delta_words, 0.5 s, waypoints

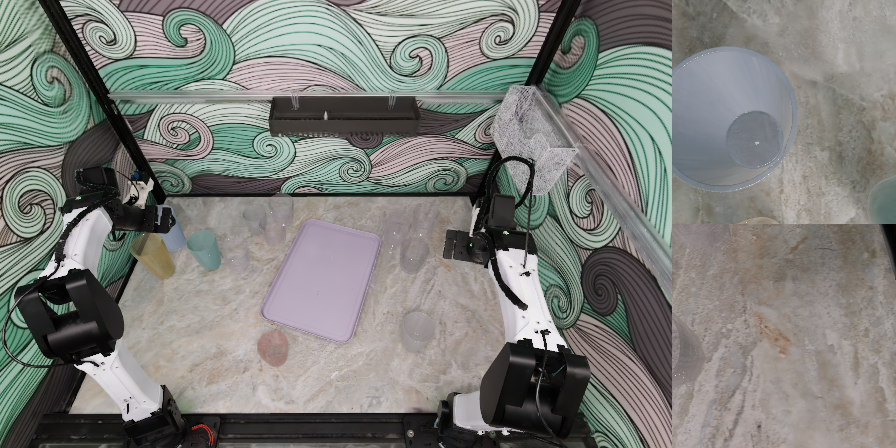R 322 676 489, 12 82 56, 98 -1 -21, 96. L -489 681 592, 3 81 59, 100 1 -5, 96. Camera 877, 0 76 65, 100 1 0

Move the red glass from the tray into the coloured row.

R right 0 tipaway 0 open 1 L right 149 down 4 near 162 tipnear 1 cw 25 tipright 1 open 1
